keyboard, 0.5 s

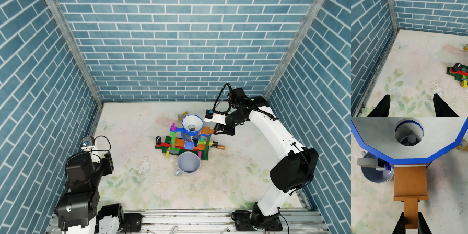R 193 671 468, -48 87 10, 19 -1 98, 16. L -282 608 310, -18 52 84, 98 0 21, 59. Camera 903, 1 77 64, 100 -1 0

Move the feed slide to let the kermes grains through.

R> d3 x2
